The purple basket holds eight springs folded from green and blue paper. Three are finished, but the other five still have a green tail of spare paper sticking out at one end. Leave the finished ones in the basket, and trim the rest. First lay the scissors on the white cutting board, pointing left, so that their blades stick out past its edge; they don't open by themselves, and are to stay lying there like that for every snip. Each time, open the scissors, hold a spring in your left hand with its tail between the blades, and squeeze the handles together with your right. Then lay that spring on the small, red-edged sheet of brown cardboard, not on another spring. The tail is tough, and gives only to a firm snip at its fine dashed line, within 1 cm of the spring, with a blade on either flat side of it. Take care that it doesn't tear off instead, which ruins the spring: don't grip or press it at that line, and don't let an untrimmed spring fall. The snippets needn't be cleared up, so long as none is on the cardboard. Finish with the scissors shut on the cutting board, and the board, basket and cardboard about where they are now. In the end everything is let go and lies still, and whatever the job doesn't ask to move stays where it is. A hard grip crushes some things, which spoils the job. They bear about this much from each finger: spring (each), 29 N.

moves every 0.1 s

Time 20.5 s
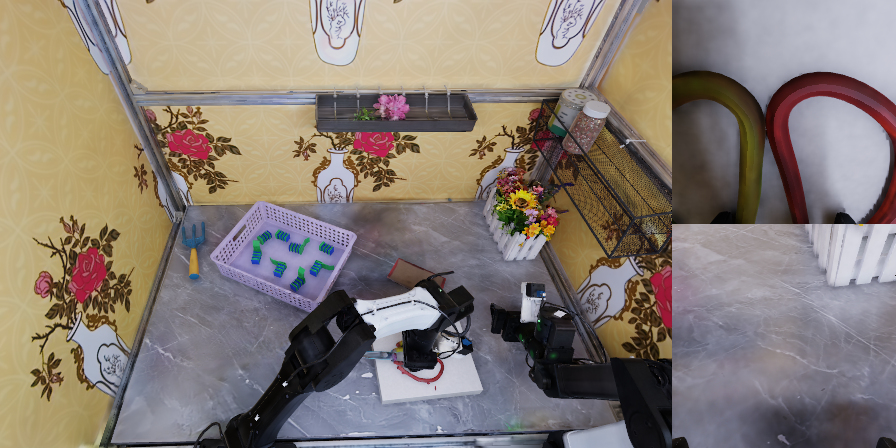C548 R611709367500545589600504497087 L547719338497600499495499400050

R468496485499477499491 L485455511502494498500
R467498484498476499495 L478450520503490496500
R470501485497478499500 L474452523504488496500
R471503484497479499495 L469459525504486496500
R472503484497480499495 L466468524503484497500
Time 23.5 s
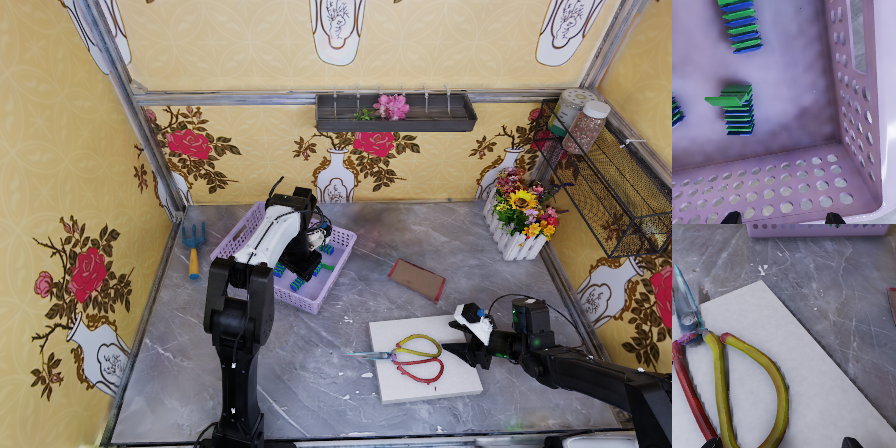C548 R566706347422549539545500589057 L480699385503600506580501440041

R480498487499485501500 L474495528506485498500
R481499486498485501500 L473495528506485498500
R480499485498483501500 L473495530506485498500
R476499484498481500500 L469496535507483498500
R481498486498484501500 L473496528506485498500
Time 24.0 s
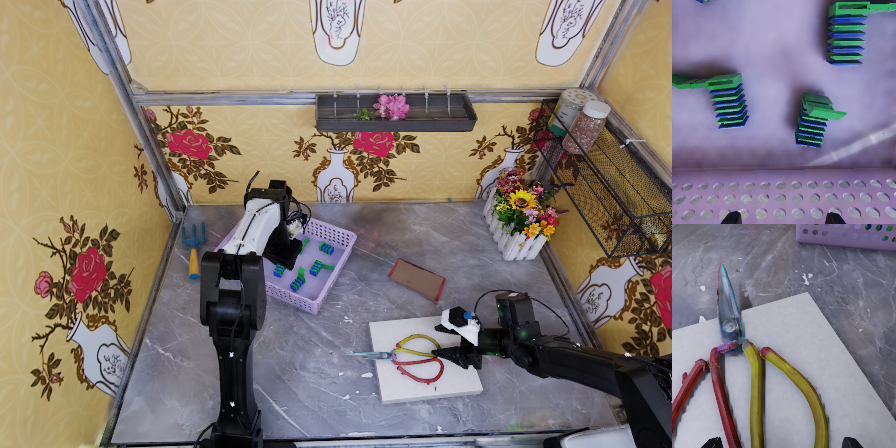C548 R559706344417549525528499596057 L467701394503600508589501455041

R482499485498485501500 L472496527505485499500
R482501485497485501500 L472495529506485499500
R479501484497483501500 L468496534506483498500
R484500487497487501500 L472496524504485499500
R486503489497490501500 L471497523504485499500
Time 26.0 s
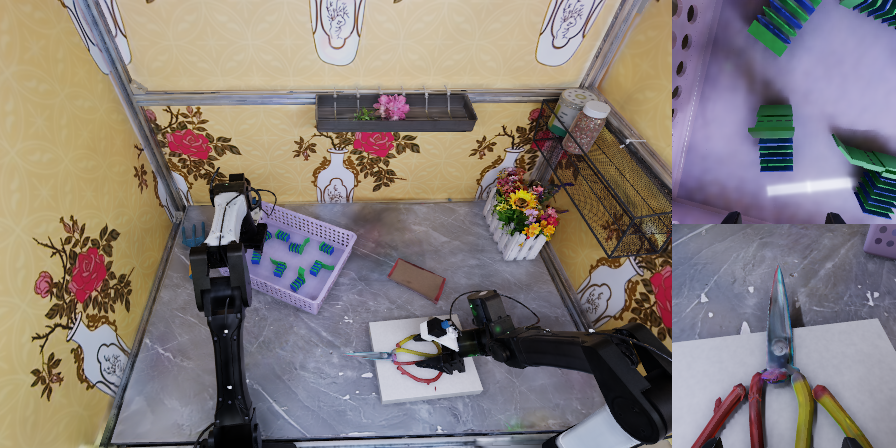C548 R549711340414550507507498600057 L445710413502599512599499490041

R498500497497499501500 L495493507504497501500
R499499498 L495493507504497501500
L496493506503497501500
L496493505503497501500
L496494505503498501500
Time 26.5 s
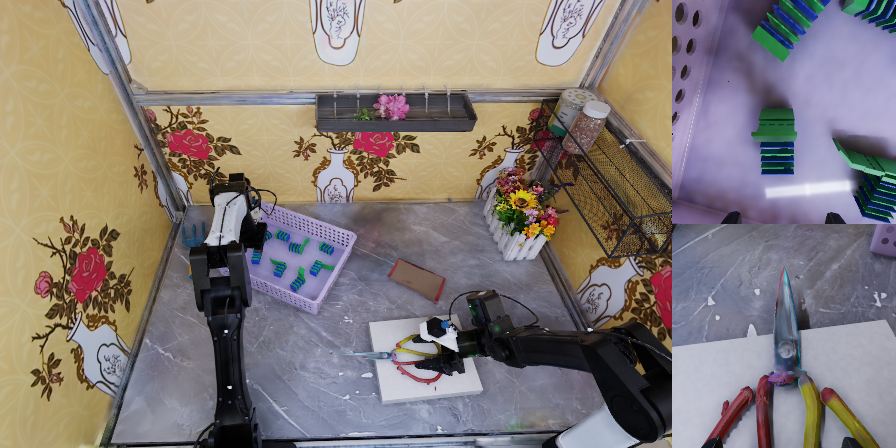C548 R548711339413549505506501600057 L445710413502599513600499491041

L496494504503498501500
L497494503
L499495502
L500495501
L500495500
L500495500
L500495500
L500495500
L500495500
L500496500
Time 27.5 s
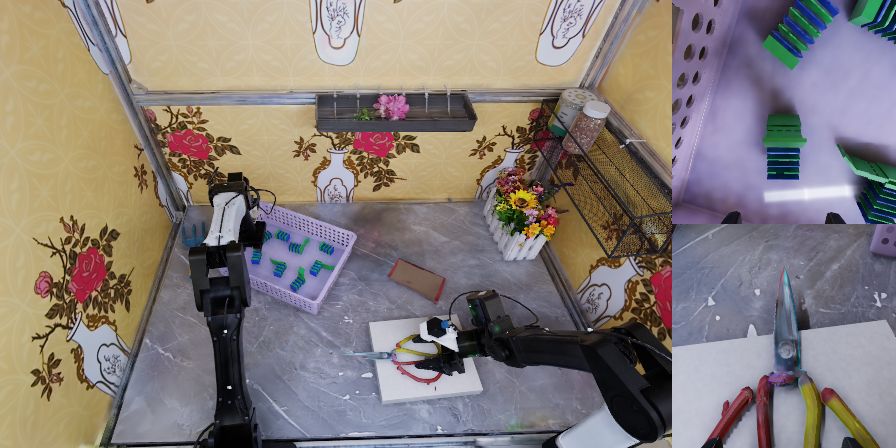C548 R548711339413549505506501600057 L444710414502599515600499493041

L500496500
L501498500
hold
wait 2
R499502501 L500507500
R498504501 L500513499499501500500
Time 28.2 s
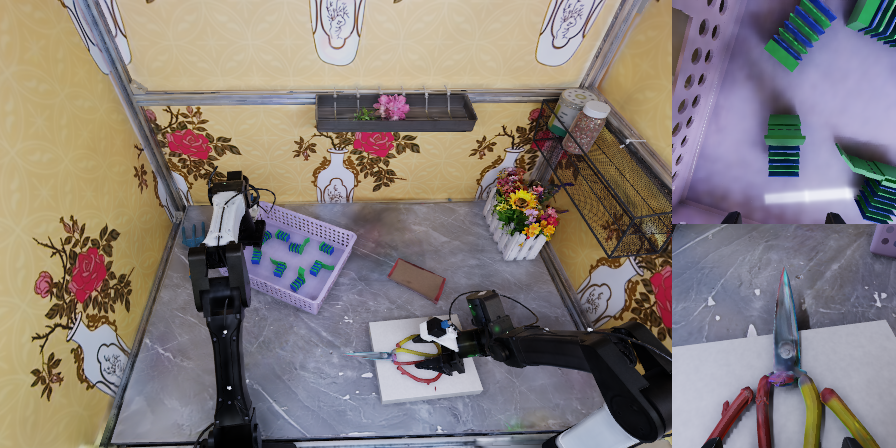C548 R548711339413549505506501600057 L444709415501599516600500493041

R496509502500499500500 L500523499
R495512502 L500528499499502500500
R495511503 L499525501
R495508504502499501495 L499520504
R495506504502499501495 L499518504
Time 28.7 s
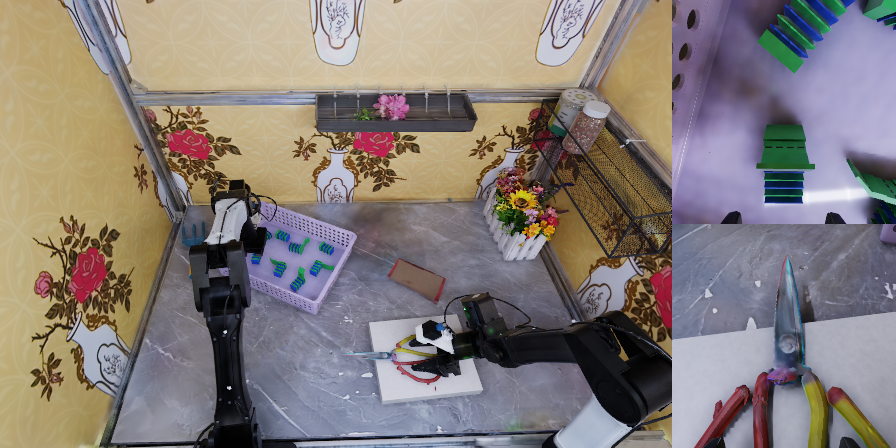C548 R547715339413550503505503600053 L444716414501599516600500493041

R495505503 L500519503
R495503503 L500519500
R495502503 L500519500
R495502503 L500520499
R495502503 L501521499497502500500
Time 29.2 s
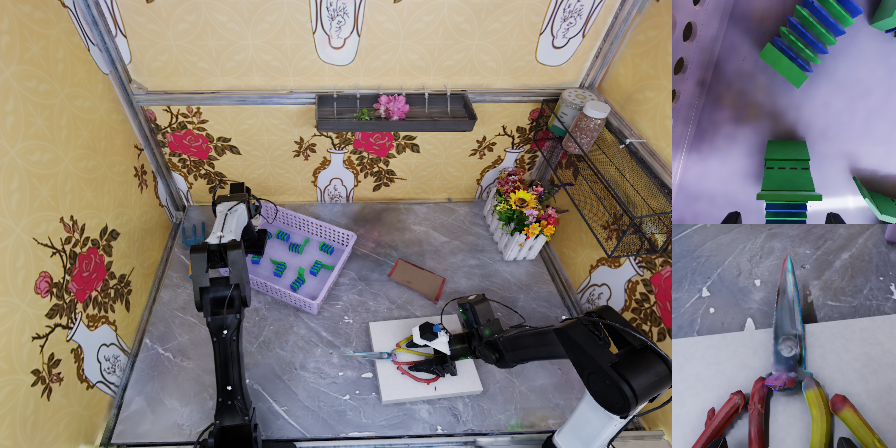C548 R545717339413549502503502600052 L444718416501598518600500493041

R496502503 L501521498497502499500
R497502503 L501522497497502499500
R499501503501501499510 L501522497496502499500
R499501503501501499510 L501522495496502500500
R500502503501501499505 L501521495496502500500
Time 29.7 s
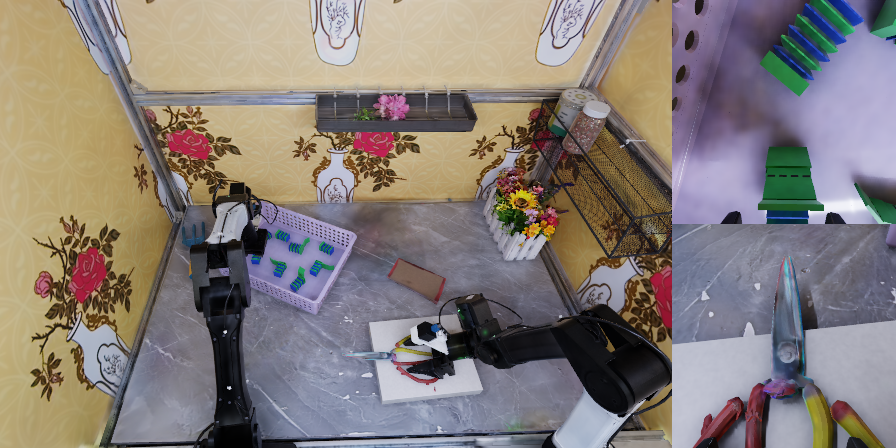C548 R544717339413549502503502600061 L444719416501598519600500493041

R500502502 L501521495496502499500
R500502502 L501520495495502499500
R501502502 L501518496496501499500
R501502502501501499510 L500516496496501500500
R500501501501501499510 L500508497
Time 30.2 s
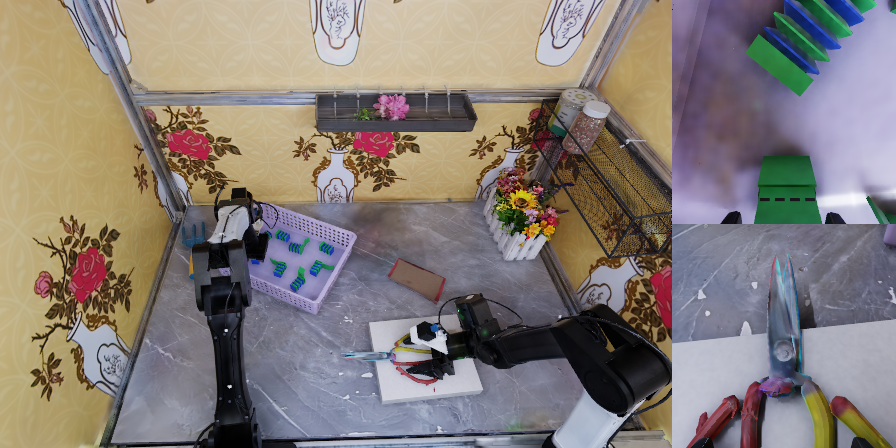C548 R544717340413549503504501600068 L444724415502599516600500491041

R500501501500500500506 L500502499
hold
hold
R501501498
R501501498499500500510
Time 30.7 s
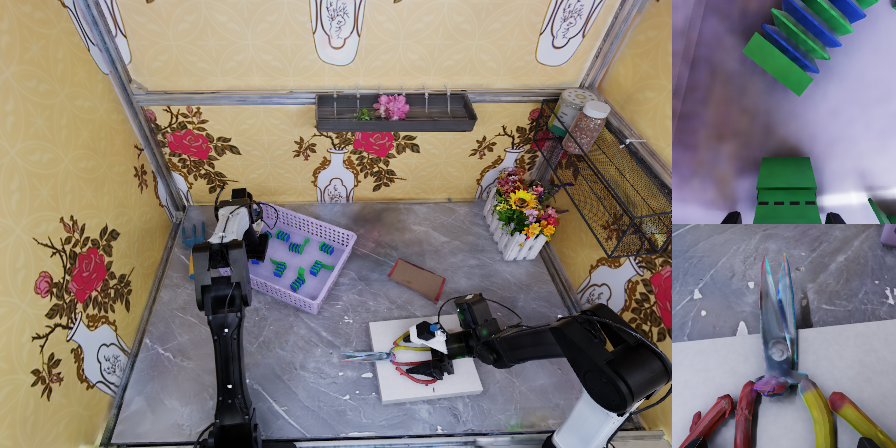C548 R544717340413549503504500600071 L444724415502599516600500491041

R501501498499500500510
R501501498499500500505
R501501498
R501501498
R501501498
R501501498
R501501498
R500501497
R500501497
R501501498
R501501498
R501501498
R500501497
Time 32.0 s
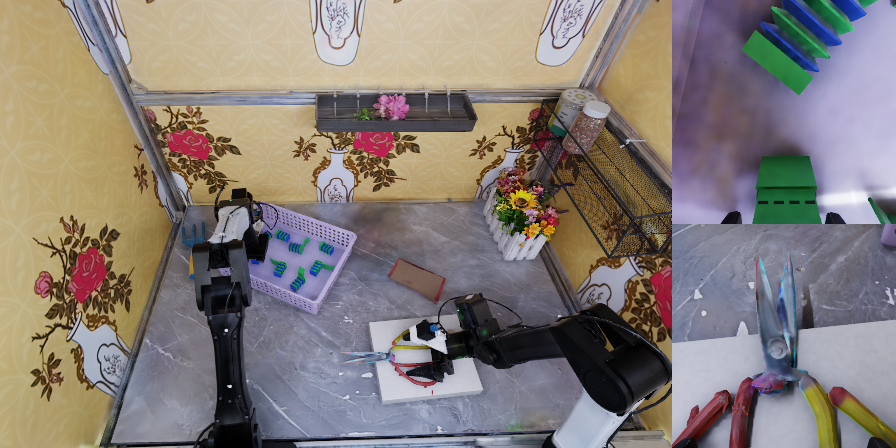C548 R544717340413549503504500600080 L444724415502599515600500491041

R501501498
hold
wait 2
L500499500500499500495
L500499500500500500495
L500499500500500500493
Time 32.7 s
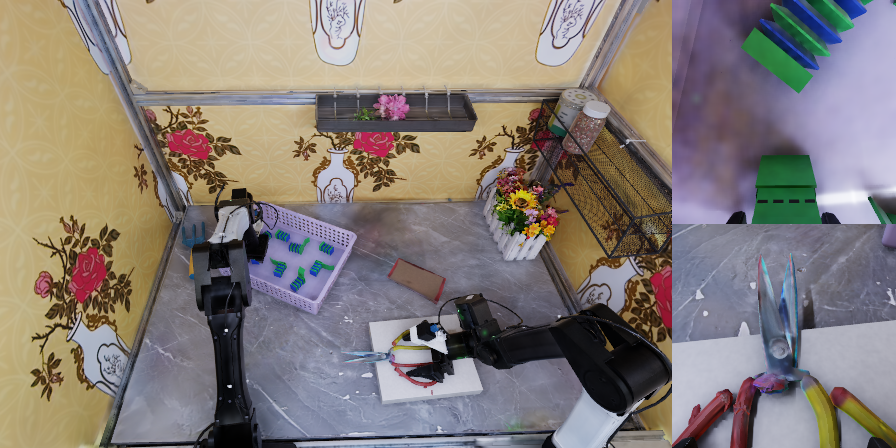C548 R544717340413549503504500600081 L444724415502599515600500491035

L500499501501500500493
L500499501501500500493
L500499501501500500493
L500499501501500500493
L499499501501500500493
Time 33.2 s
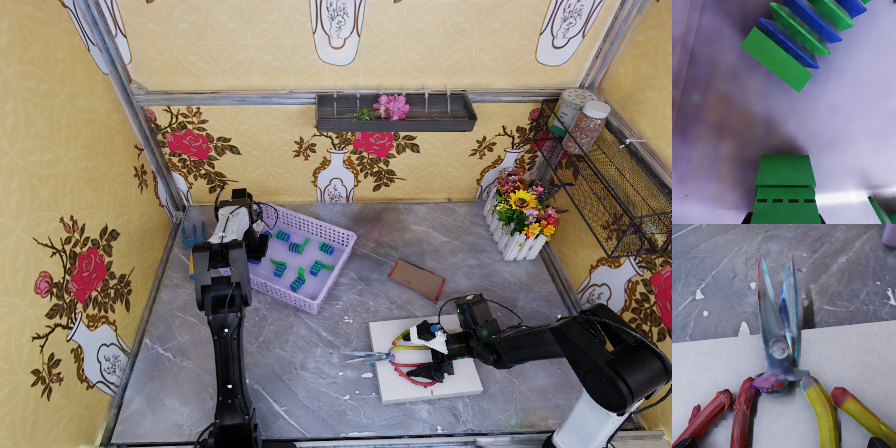C548 R544717340413549503504500600080 L444724415502599515600500491024

L500499501501500500493
L500500501501500500493
L500500500500500500495
L499500500500500500495
L500500501500500500506
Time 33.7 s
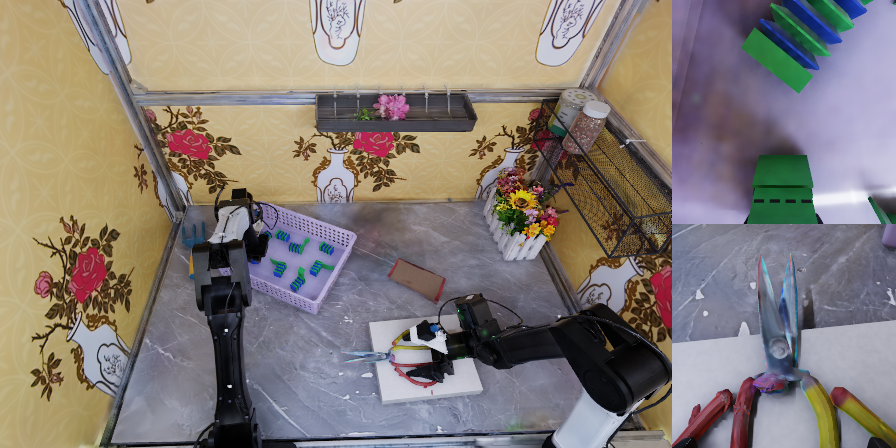C548 R544717340413549503504500600081 L444724415502599515600500491022

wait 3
L500493500
L500487500
L500473499
L500459498
L505449489500498499500
L510443479499497499500
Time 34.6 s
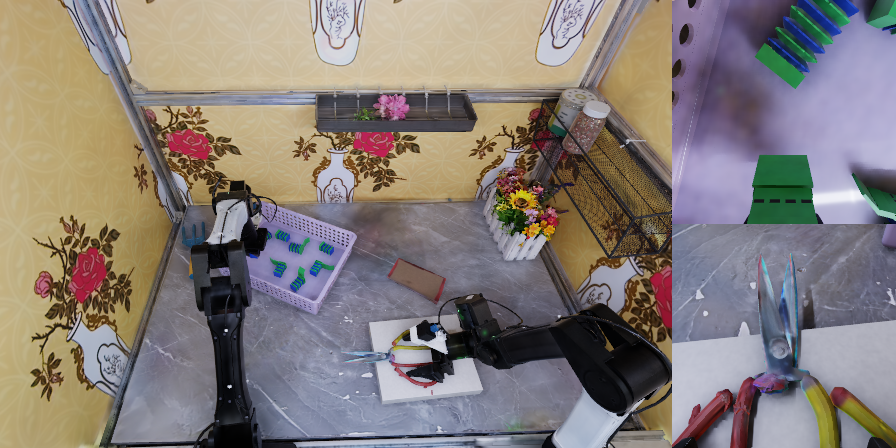C548 R544717340413549503504500600081 L444716415502599515600500491022

L518437464498494498500
L524432455498491497500
L528443452498491497500
L527456454497491497500
L524469456496491497500
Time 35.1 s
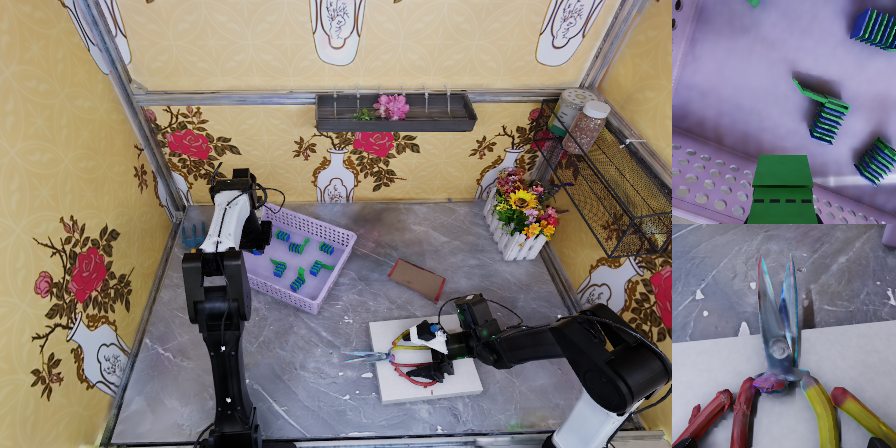C548 R544717340413549503504500600080 L451697402502599516600498498022

L516481469496492497500
L517486467497492497500
L520488464498493497500
L525488458498492497500
L521484472501494498500
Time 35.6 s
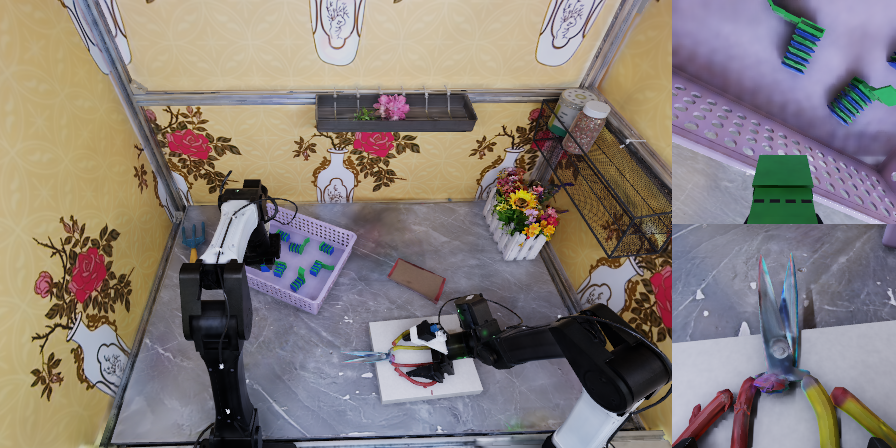C548 R544717340413549503504500600080 L460694386503600508600496506022

L520486474502494497500
L520492471501493497500
L523496462499493497500
L520493472501494497500
L520494473502495497500
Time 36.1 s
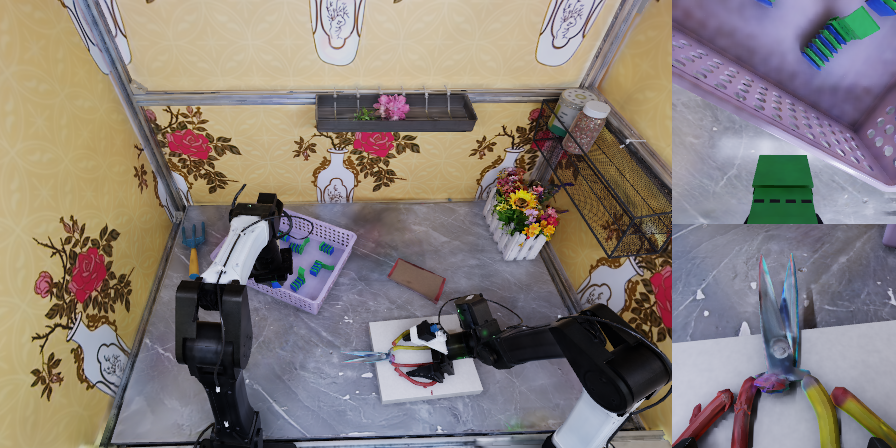C548 R544717340413549503504500600080 L467693375504600507599495510022

L521498472501495497500
L523501464499495497500
L519498473500496498500
L518502475501496498500
L518509474501496498500
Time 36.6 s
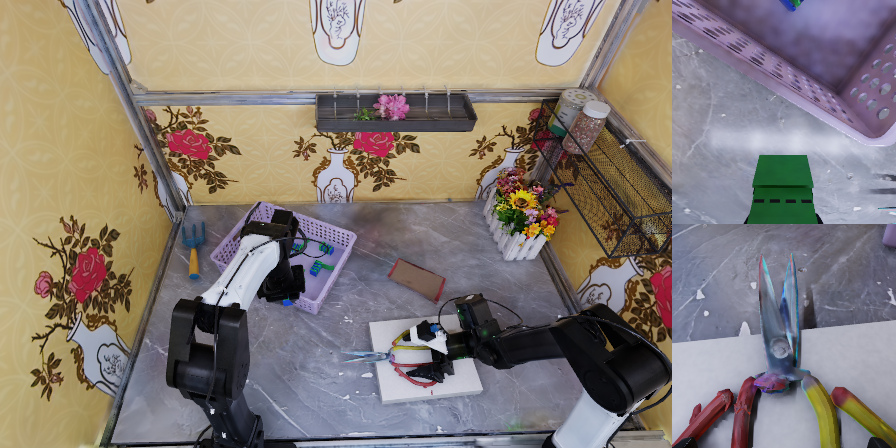C548 R544717340413549503504500600081 L475696362506600506599494512022

L520515468499496498500
L516509476500497498500
L516509479501497498500
L517512478501498498500
L520517471500499498500
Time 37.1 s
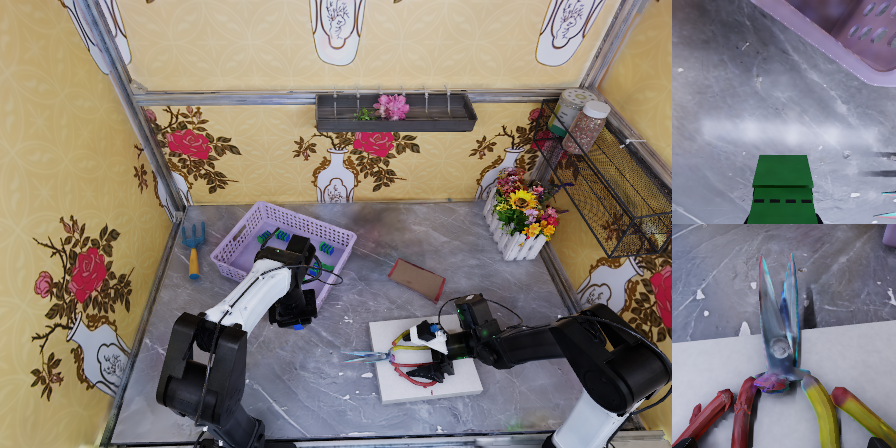C548 R544717340413549503504500600081 L481703352506600503599493513022

L516512477
L516512479501499498500
L518513478501500498500
L520518471500501498500
L516513477
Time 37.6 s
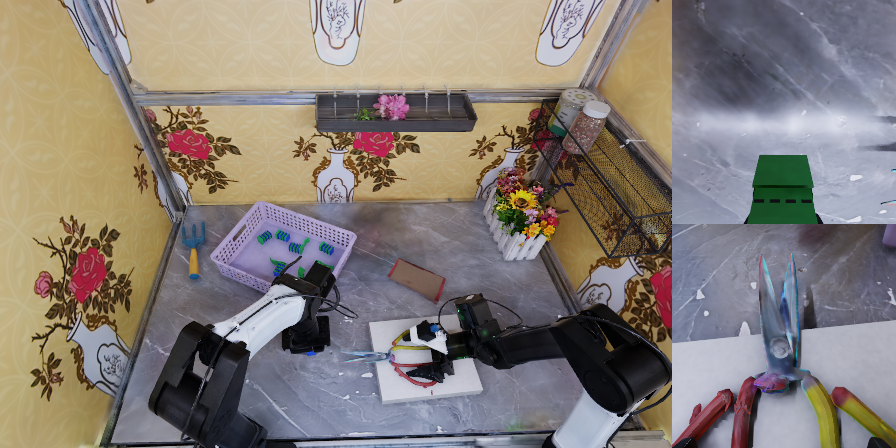C548 R544717340413549503504500600081 L489712339507600500600493507022

L515511481500500498500
L515509485
L514510484500500498500
L512508484500500499500
L510505488500500498500
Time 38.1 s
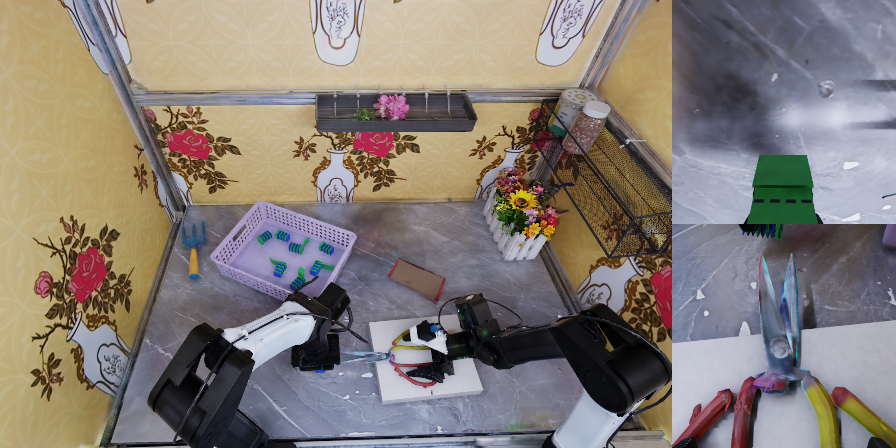C548 R544717340413549503504500600081 L494717332507600499600493504022

L507502492
L507501494
L507500495
L508500495
L507501494499499500500
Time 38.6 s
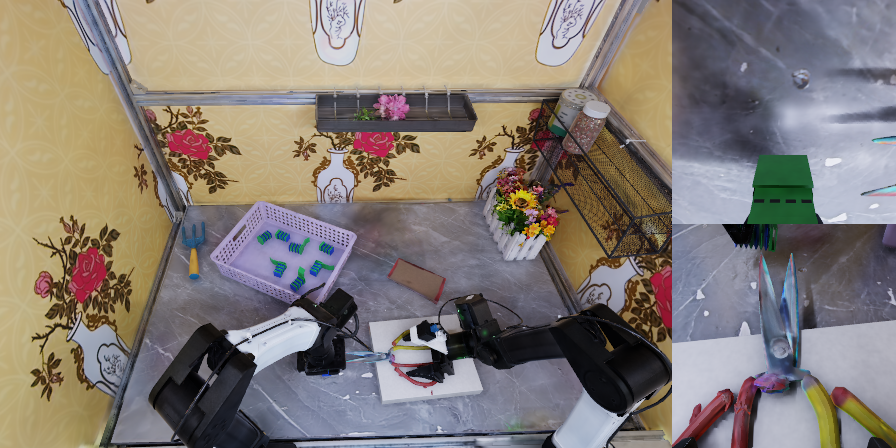C548 R544717340413549503504500600081 L497718331509600500600491503022

L506502494
L505502495
L505502497
L503501498
L502499499
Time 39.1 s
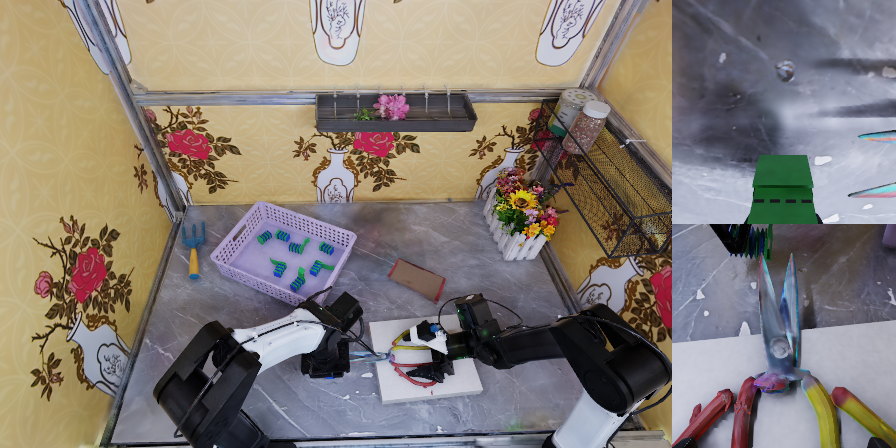C548 R544717340413549503504500600081 L499719330508600500600492503022

L501498499
L501498499
L501498499
L501498499
L501498499
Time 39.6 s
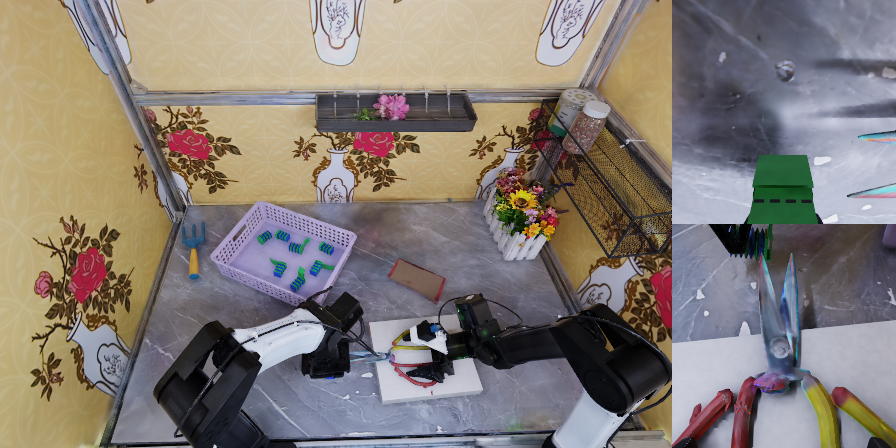C548 R544717340413549503504500600081 L499719330508600500600492504022

L501498500
hold
hold
hold
L499500498
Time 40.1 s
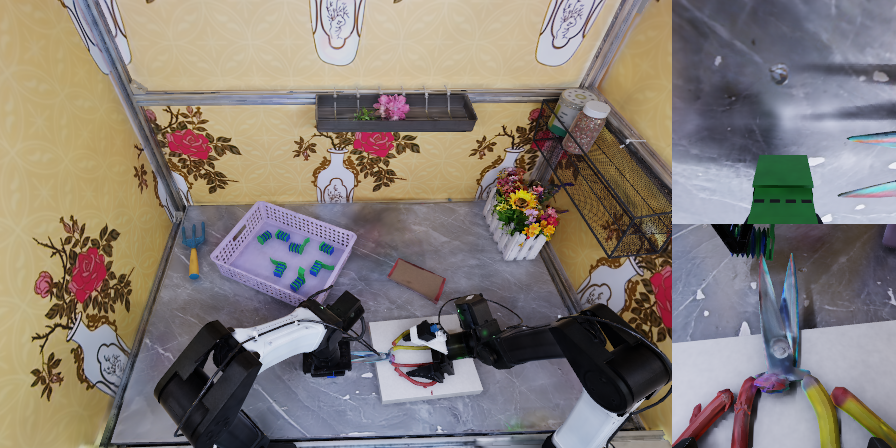C548 R544717340413549503504500600081 L500719330509600500600491504022

hold
hold
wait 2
L500503500
L501505500
R500500500500500500490 L502508500
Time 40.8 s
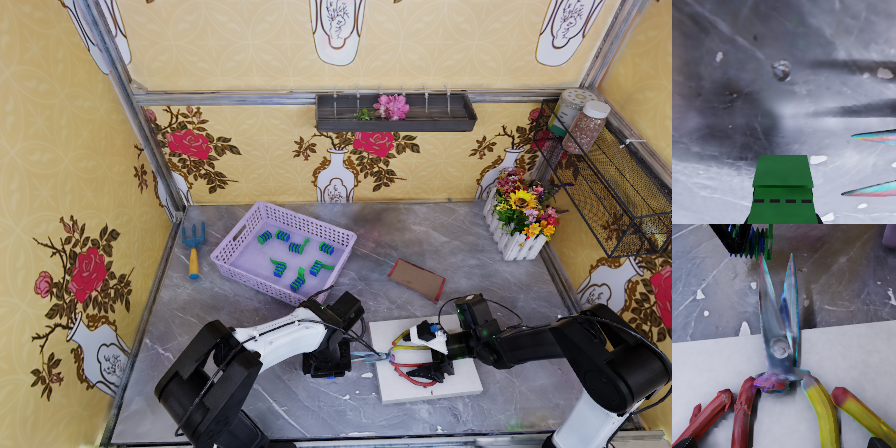C548 R544717340413549503504500600079 L500719330508600499600492504022

R500500500500500500490 L502512500
R500500500500500500486 L503510500
R500500501500500500491 L504508500
R499500501500500500493 L508506500
L512505501
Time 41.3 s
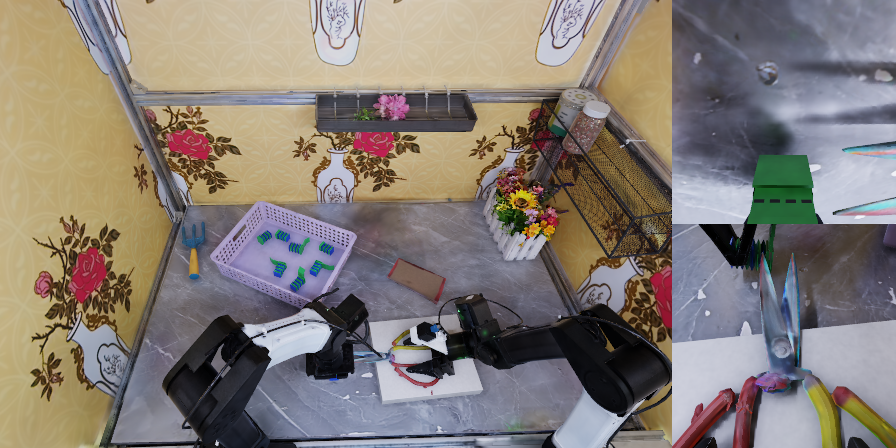C548 R544717340413549503503501600061 L502721329507600498600493504022

L516503503
L518500505
L515499506
L512500504
L510500503
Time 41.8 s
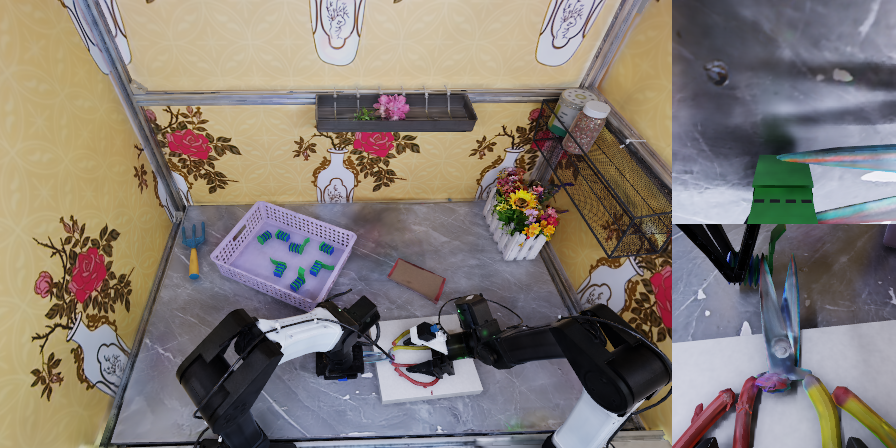C548 R544717340413549503504501600061 L506722329507600498600493503022

L511500503
L510500504
L509500504
L509500503
L507500503
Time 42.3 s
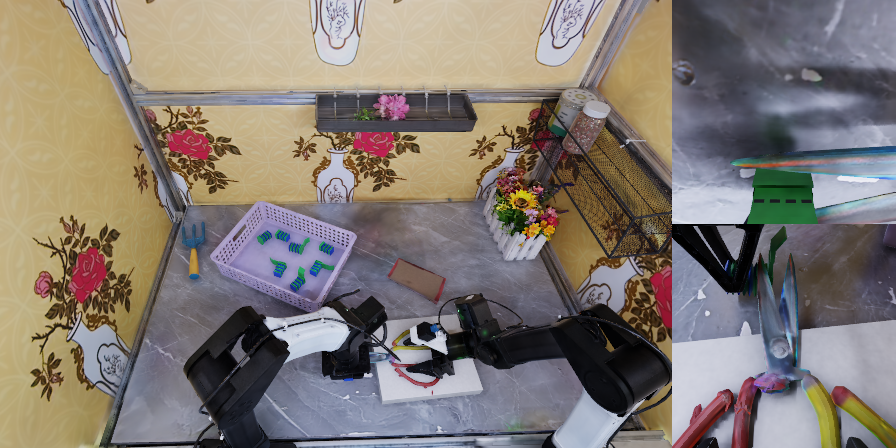C548 R544717340413549503504501600061 L510722329508600498600492504022

L504500503
L502501503
L501501503
L501501503
L501501503
L501501503
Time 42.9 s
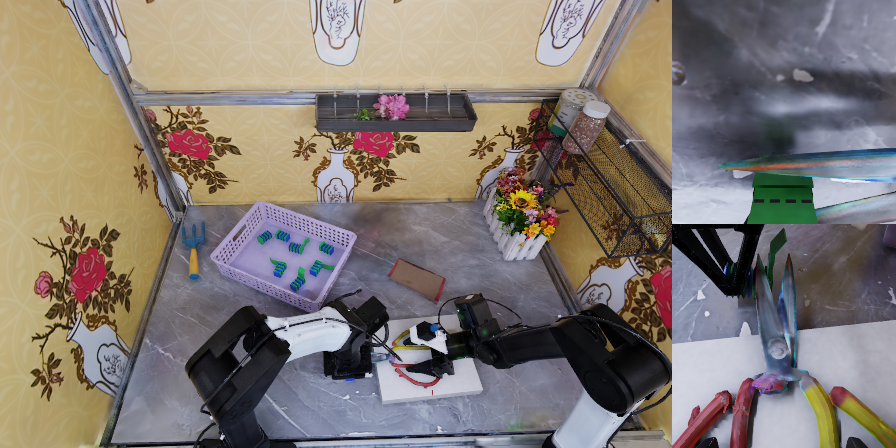C548 R544717340413549503504501600061 L511722329508600498600492504022

L501500503
L500500502
hold
hold
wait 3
R500500500501500500468
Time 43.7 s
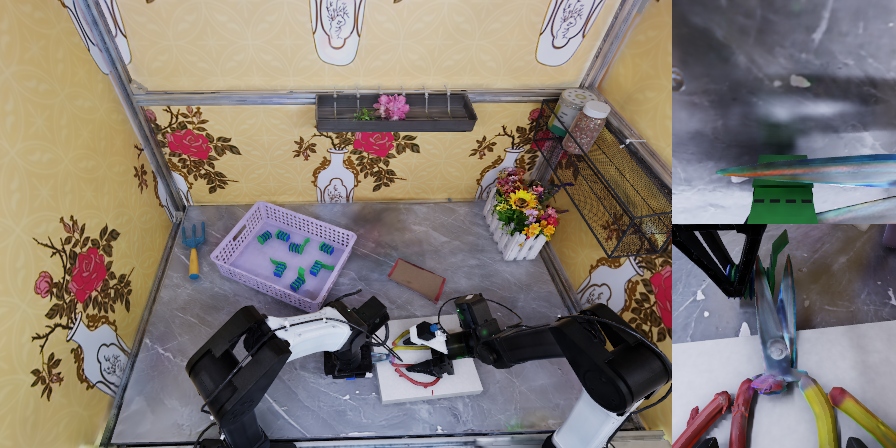C548 R544717340413549503504501600053 L511722330508600499600492504022

R500500500501500500468
R500500499500500500483
R501500499500500500484 L502502499
R501500498500499500486 L505502499
R500500498500499500492 L505502499
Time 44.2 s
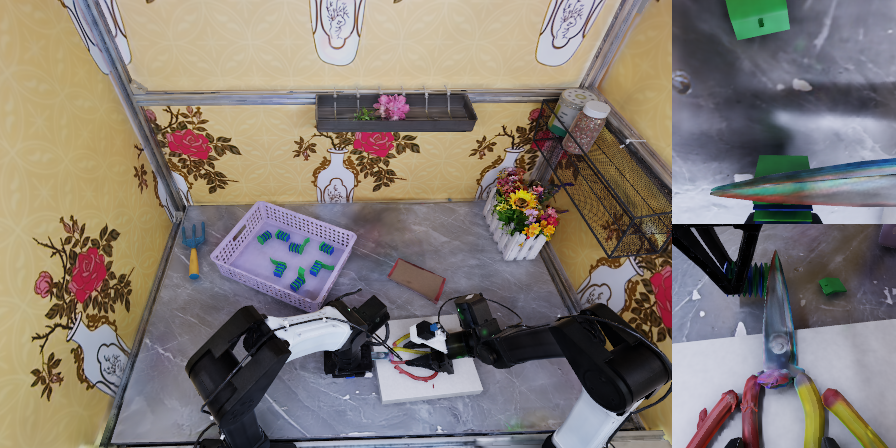C548 R544717340413549504504501600037 L511721331508600500600492504021

R500500498500499500492 L501502498
R500500498500499500492 L498501497
R500500498500499500514 L497501497
R500500498500499500514 L496501497
R501500498500500500511 L496501497
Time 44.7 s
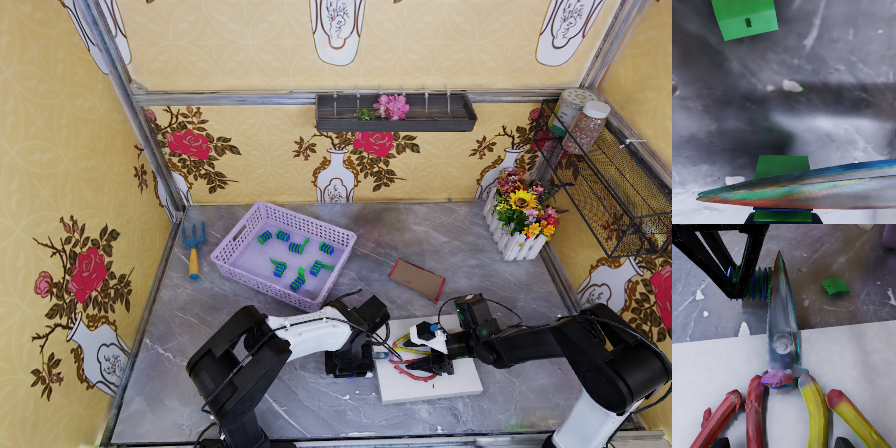C548 R544717340413549503504501600050 L512722331509600500599491504021

L497501498
L498500499
hold
R501500500500500500483
R500500500500500500483
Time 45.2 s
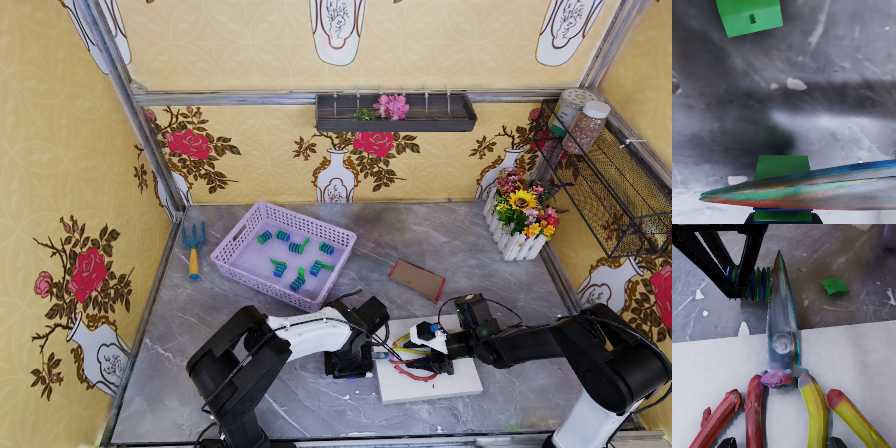C548 R544717340413549503504501600040 L511722330509600499600491504021

R500500500500500500491
hold
hold
hold
R500500500500500500507
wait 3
L500499496
L500499492
L500496486
L500491481
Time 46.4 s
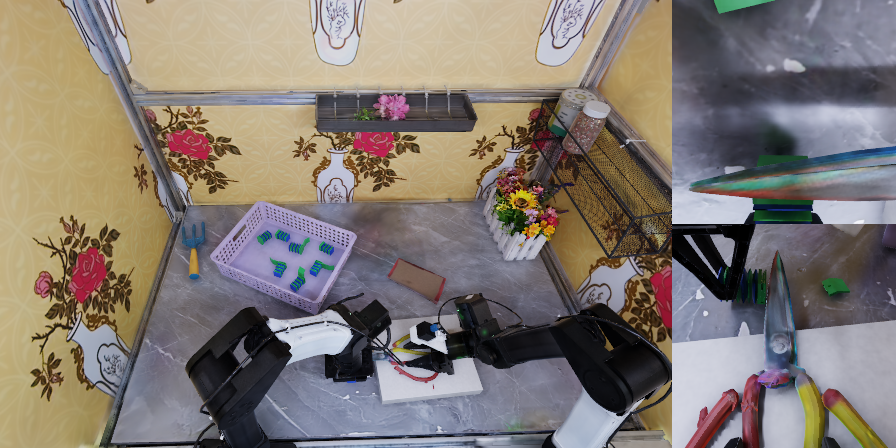C548 R544717340413549503504501600038 L512722328508600499600492502021

L500476486
L500464493
R501499500500502500500 L504459507502498499500
R501499499500503500500 L510457518503500499500
R501499499500504500500 L509465520503501499500
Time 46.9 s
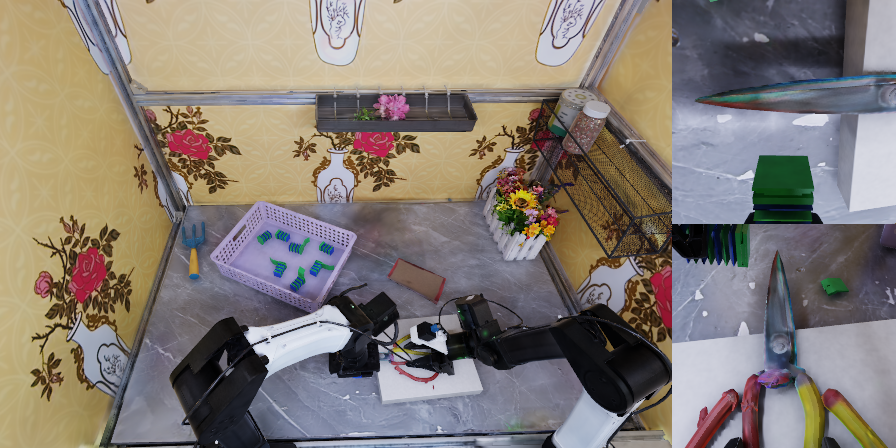C548 R544717340413549504504501600038 L514710327511599500599489501021

R500499500500504500500 L509475527504503500500
R499498500500504500500 L510487531504505501500
R499498500500504500500 L515491537505506501500
R499498500 L512493530505505500500
R499498500 L514491532506506499500
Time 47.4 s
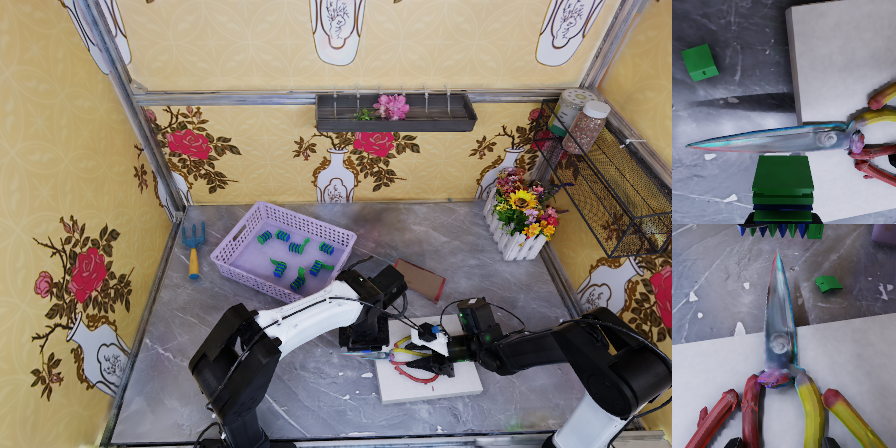C548 R544717340413549507509501600038 L520703339512599505599488496021

R499498501 L516491535507507499500
R499498500 L521490543508508499500
R499498500 L516493535507507499500
R499498500 L516494534507507499500
L517494536507508499500
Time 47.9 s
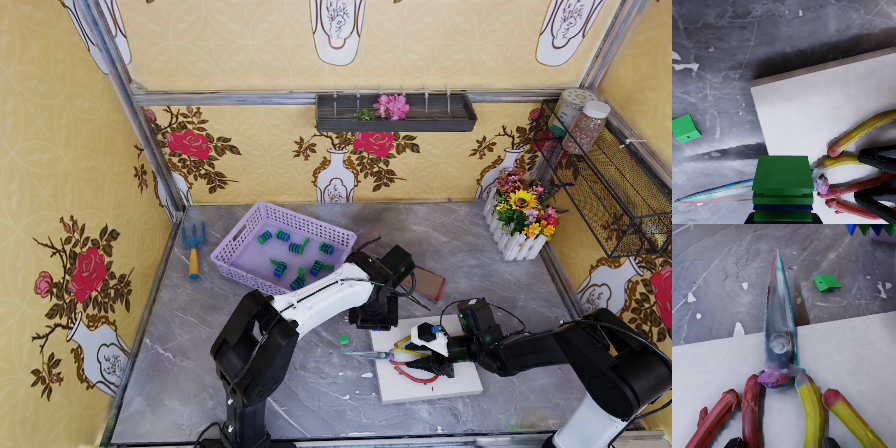C548 R544717340413549508510501599038 L527700351514598510598487487021

L522493544509509499500
L516495536507507499500
R499499500501499500514 L515499535507507500500
R499499500501499500505 L517502538508508500500
L522505545509509500500
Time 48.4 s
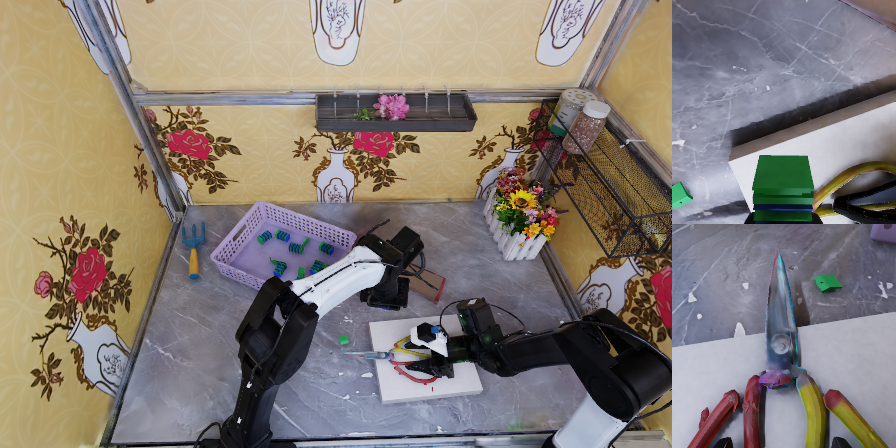C548 R544717339413549508510501599045 L534699364516597516596488476021

R500499501501500500495 L517505536508507500500
R499498501501498500508 L517505537509507499500
R498497501500497500508 L519505540510508499500
R497497501501497500505 L524506549511509498500
R497497502 L520506542510507498500
